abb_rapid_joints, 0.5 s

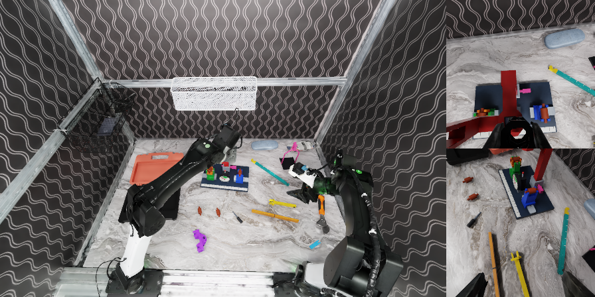R joints -21 81 71 -67 -49 -83, 300 -287 224, 41 65 -64, 89 -44 12, 74. L joints -44 124 128 -55 -22 -27, 445 -28 245, 68 -13 -72, -16 -99 2, 29. Camera -82 -44 870, 66 4 -75, 3 -100 -3
T_ROB_R: MoveAbsJ [-21.2,80.6,71.0,-67.0,-49.2,-82.7], vmax, fine, tool0;
T_ROB_R: g_MoveTo 74.0;
T_ROB_L: MoveAbsJ [-43.8,123.8,127.9,-54.9,-21.8,-27.3], vmax, fine, tool0;
T_ROB_L: g_MoveTo 29.0;

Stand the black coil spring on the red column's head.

T_ROB_R: g_MoveTo 74.4;
T_ROB_L: MoveAbsJ [-43.2,123.4,125.2,-51.8,-24.3,-28.0], vmax, fine, tool0;
T_ROB_L: g_MoveTo 0.0;
